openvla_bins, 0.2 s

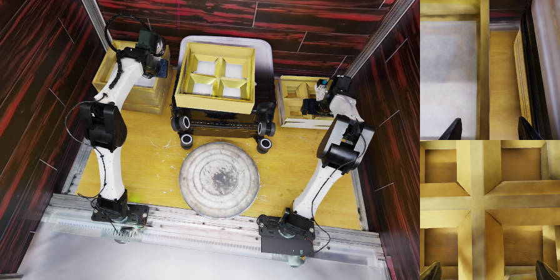R 449 -130 1020, 1 1 100, 100 8 -1, 86. L -208 -285 960, 6 -14 99, 99 12 -4, 52. Camera 914, 1 -46 -89

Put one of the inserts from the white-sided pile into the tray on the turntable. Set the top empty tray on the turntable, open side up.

128 130 134 128 129 128 235 128 130 132 128 128 128 143
